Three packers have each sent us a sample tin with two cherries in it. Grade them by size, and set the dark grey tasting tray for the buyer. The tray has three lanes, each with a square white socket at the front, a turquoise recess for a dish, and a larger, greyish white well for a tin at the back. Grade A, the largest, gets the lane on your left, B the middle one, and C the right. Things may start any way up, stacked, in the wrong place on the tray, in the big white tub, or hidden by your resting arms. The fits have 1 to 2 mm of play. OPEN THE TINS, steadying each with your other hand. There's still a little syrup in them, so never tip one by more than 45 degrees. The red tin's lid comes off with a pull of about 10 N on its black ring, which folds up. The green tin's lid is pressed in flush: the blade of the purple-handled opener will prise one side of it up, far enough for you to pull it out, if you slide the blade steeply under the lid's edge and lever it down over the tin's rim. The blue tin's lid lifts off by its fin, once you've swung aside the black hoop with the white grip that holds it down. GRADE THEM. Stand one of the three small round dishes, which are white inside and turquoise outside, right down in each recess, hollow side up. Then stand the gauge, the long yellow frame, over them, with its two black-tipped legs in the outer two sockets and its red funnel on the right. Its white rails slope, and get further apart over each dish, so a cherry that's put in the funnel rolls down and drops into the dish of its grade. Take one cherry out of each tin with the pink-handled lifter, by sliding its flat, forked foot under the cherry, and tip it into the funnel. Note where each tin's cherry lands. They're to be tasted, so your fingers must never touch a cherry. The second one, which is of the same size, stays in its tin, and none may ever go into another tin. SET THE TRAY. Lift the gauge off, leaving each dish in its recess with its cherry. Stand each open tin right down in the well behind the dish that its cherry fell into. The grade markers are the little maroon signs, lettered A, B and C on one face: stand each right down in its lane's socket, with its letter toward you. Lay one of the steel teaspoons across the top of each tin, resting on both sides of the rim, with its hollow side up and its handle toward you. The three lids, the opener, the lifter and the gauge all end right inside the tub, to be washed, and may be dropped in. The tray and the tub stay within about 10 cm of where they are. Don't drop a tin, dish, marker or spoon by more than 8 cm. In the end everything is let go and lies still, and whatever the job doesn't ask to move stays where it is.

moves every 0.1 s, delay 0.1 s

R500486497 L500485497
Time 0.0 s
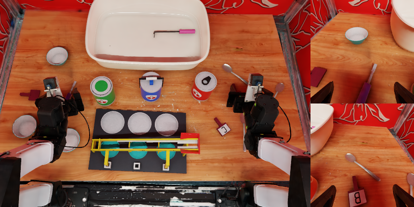C567 R584695347510540591599487495088 L424701343484547587598500518089

R500472494 L500471494
R500454491 L500456493499501500500
R500443492 L501452494497501499500
R500456489495500501500 L502462491491503498500
R499476485487500502500 L503474486485504498500
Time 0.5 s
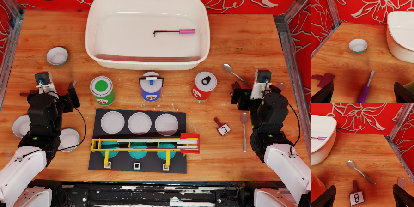C567 R583683345510537592599488494088 L424688342484543589598499518089

R498492479480500502500 L505482480480505497500
R496496475478500503500 L506482477479505497500
R494494469478500504500 L509481470478506497500
R491491465479500504500 L512482464477506497500
R488491462479500505500 L516486457476506497500
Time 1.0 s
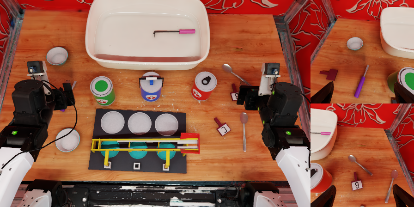C567 R583672338509553584599489496088 L426673337491558581599499511089

R488492460479500504500 L518490453475506497500
R492496466482500504500 L515496460480505498500
R492496465483501503500 L514496458480504498500
R491495463482501503500 L516495456479503499500
R490491465484501503500 L516490459481503499500
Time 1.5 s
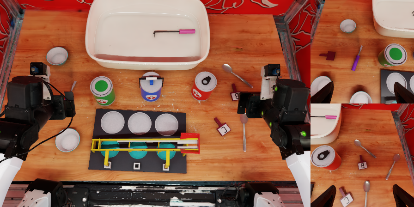C567 R578669327505570571600494500088 L433668323499576564600499503089

R492489463484502503500 L514487459481502500500
R493493462484502502500 L510490459480500501500
R493495463484502502500 L508489461481500502500
R495497469487502501500 L504491468485499502500
R497496473488503501500 L498496478490498502500
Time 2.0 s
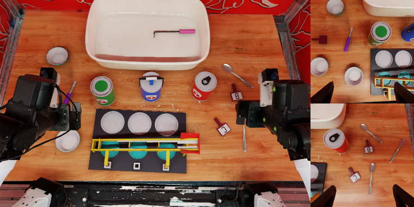C567 R573665316500582558600498502088 L441663310504588547600497496089

R498496476489502500500 L495499486494497502500
R498494479490502500500 L495499492497498502500
R499493482492502500500 L496497496
R499494484493502500500 L497496498
R499494485494502500500 L497495498
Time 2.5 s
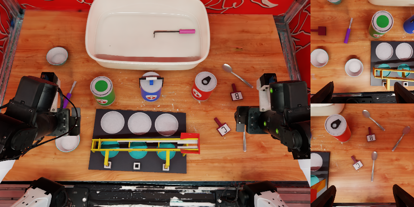C567 R571664309500588547600500501088 L440663306503591541600498498089

R499494486495501500500 L498495499
R499493487495501500500 L498496500
R500494489496501500500
R499494492497501500500
R500495494
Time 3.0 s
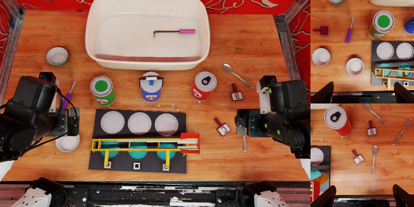C567 R571663306499591542600500501088 L440662306502591541600499498089

R500495495
R500495496
R500495497
R500495498
R501497499
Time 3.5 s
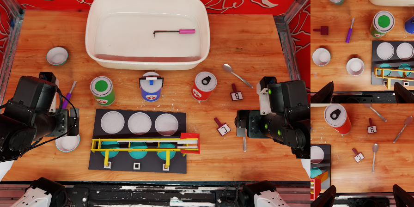C567 R570663305499591540600501500088 L440662306501591541600499498089

hold
hold
hold
hold
hold
R488502498499492499470 L498514498498500500500
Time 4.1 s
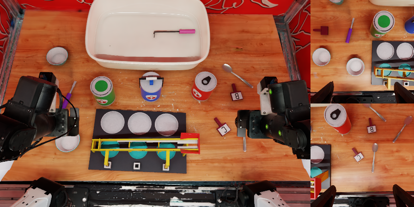C567 R570662304500592540600501500088 L440662306501591541600499498089

R475505496498485498470 L495529496496500500500
R477505496498486499484 L495530495496500500500
R477506497498486498500 L494535493495501499500
R477506497497486498500 L495536495496502498500
R474507496497484498500 L495538495496503499500
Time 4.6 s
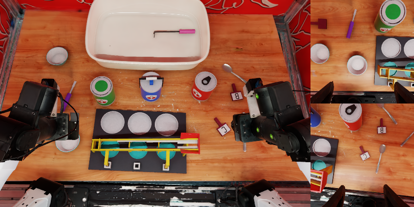C567 R564663303495592539599500513058 L437669304500593537600501500089

R473506496497484498500 L496541494496504499500
R471503496498483499500 L496542496496504498500
R472502497499483499500 L496539496497503498500
R471502498499483499500 L496540496496503498500
R468502497499482499500 L496541496497504498500
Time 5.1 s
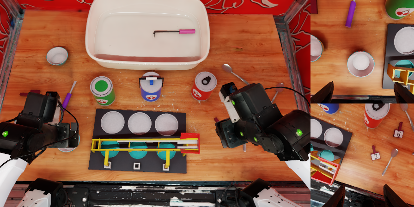C567 R552665300489594533593498537058 L433687301499596529600501500089

R469501498499483500500 L496540495497504498500
R464500498499480500500 L499526497499503498500
R460500497499477500500 L502512501501503498500
R454502495498474500500 L503504503502503498500
R453503494498473500500 L503505500
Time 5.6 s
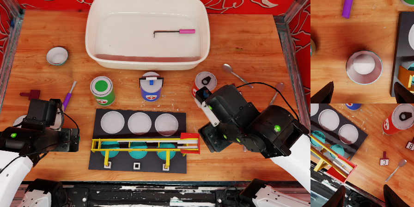C567 R541665299486595529583496556058 L431697300499597525600502498089

R453505494498473501500 L502505498
R454505494498473501500 L502506497
R454507494498472501500 L501505496
R455509493498472501500 L501504497
R457513493498471501500 L501502499
